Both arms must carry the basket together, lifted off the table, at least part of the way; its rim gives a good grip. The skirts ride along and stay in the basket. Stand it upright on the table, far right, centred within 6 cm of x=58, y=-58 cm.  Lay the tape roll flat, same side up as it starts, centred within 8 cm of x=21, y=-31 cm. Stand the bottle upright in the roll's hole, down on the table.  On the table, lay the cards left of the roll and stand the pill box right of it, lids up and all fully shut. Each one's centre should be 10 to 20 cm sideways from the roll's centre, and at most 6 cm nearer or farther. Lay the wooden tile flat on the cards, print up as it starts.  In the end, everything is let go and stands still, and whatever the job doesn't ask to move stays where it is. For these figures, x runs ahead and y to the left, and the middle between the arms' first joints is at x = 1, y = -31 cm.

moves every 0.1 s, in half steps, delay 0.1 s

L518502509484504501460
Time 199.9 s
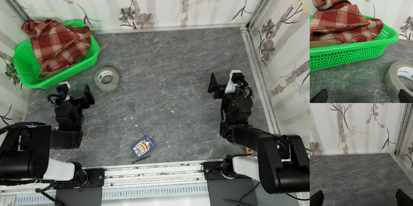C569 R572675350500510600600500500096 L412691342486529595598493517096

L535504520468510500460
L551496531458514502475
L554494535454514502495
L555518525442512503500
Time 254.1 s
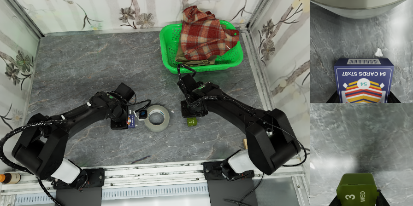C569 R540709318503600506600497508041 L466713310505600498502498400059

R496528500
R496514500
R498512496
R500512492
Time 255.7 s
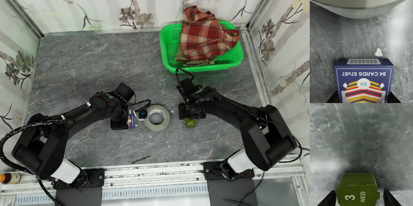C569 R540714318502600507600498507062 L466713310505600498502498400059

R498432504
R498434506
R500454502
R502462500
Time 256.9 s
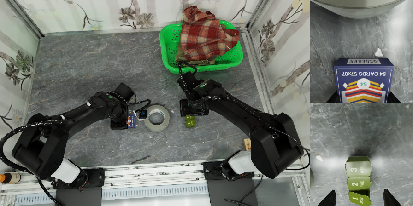C569 R540702317502600506600497507062 L466713310505600498502498400059

R498476506
R498476508
R496476508506500504500
R498478508
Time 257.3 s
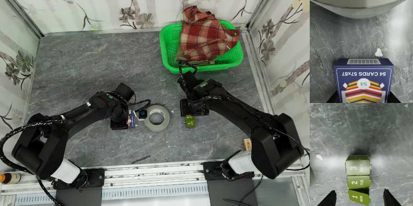C569 R540701317502600506600497507062 L466713310505600498502498400059

R498488506
R500496502
hold
hold
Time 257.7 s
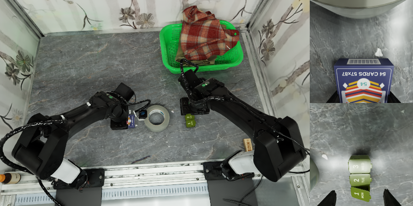C569 R539699318501600508600498507062 L466713310505600498502498400059

hold
hold
hold
R503506484500500500460 L498500502500500500523
R506510468500500500460 L498500502500500500523
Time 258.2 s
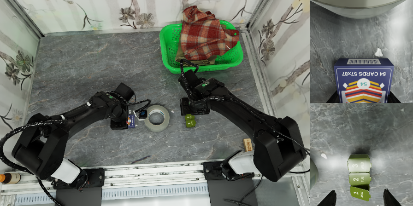C569 R539699318501600508600498507043 L466713310505600498502498400060

R510514454500500500464 L500500500500500500521
R513520445500500500484 L504494508
R510528450500502500493 L507492512
R510534458 L507492512
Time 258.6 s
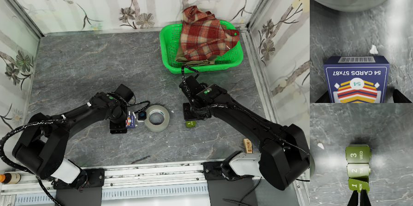C569 R541699312501600508600499509006 L465714308503600495502495400081

R505540476 L507466510
R505542488 L507442510
R502532498 L507442510
R500532498 L503434510506500496500
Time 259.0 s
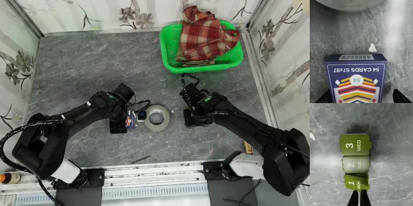C569 R541703308501600508600499508006 L465712308503600495503494400081

R502534498 L496434506504500496500
R504538494 L492436506
R504534492 L494446506
R504532494 L490456503504502496500
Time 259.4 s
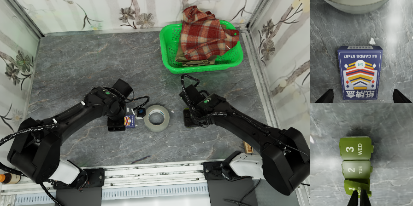C569 R541706308500600509600500508006 L464705309503600495503495400081

R504530494 L488466503504502496500
R506532492 L486470505506502496500
R506532490 L486470507506502494500
R506530490 L488472505506502494500
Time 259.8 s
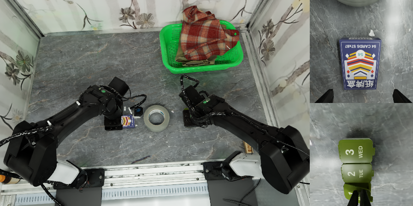C569 R541707308499600509600500508006 L461703309503600495504495400081

R506530490 L486476503504502496500
R506530490 L488478501504504496500
R506528490496500496500 L492482500504504496500
R506524490496500496500 L498482500504504496500
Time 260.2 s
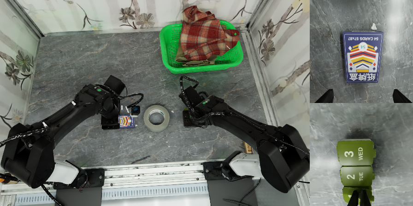C569 R541709309499600509600500508006 L459702309503600495503495400081

R506522490 L500484498
R506520490 L500486498
R509520488496500496500 L502486498
R506518490 L502486498
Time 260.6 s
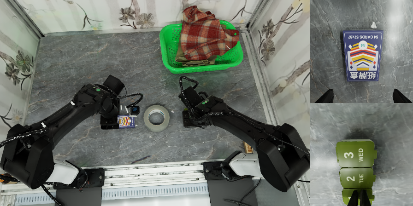C569 R541709308499600509600500508006 L459701309503600496502496400081

R506514492 L502488498
R506514492 L502492498
R506514492
R506514492
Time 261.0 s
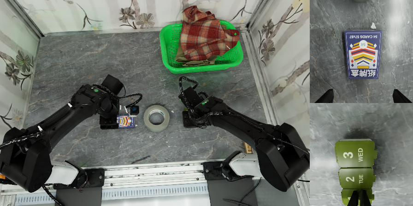C569 R541710308500600509600500508006 L459699309504600497502497400081

R506514492
R506514492
R506514492
R504484494 L474498503502488498495
R502454498500500500500 L450494503506478498495
R500444500 L446494503508476498500
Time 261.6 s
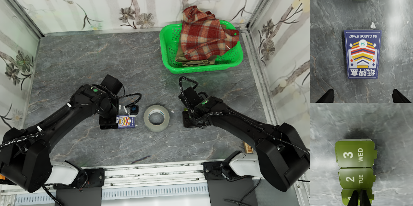C569 R541710308500600509600499508006 L457699309505600497504497400078

R509426514 L440492505510472497500
R523420527 L432494507512468497500
R542430536502500500540 L419496508512460497500
R558440541500498500540 L416494508514458497500
